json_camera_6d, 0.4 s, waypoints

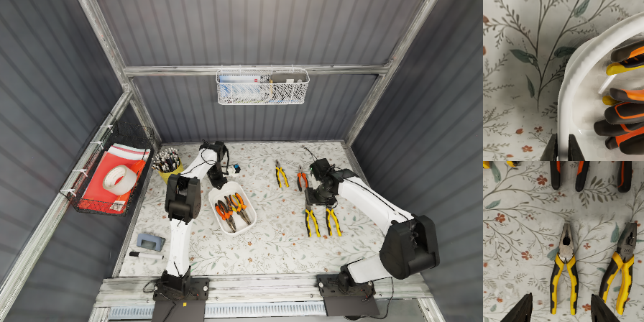R 311 175 842, 2 48 88, 100 -3 0, 51. L -108 125 955, 5 68 73, 45 64 -62, 7. Camera 884, -1 -62 -78
{"right": {"position": [0.311, 0.175, 0.842], "rotation": [-0.022, -0.879, 0.476, 1.000, -0.027, -0.003], "gripper": 0.051}, "left": {"position": [-0.108, 0.125, 0.955], "rotation": [0.893, -0.361, 0.270, 0.448, 0.641, -0.623], "gripper": 0.007}}

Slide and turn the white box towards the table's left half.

{"right": {"position": [0.311, 0.174, 0.843], "rotation": [-0.029, -0.882, 0.471, 0.999, -0.032, 0.002], "gripper": 0.052}, "left": {"position": [-0.072, 0.123, 0.956], "rotation": [0.999, -0.025, 0.020, 0.032, 0.706, -0.707], "gripper": 0.000}}
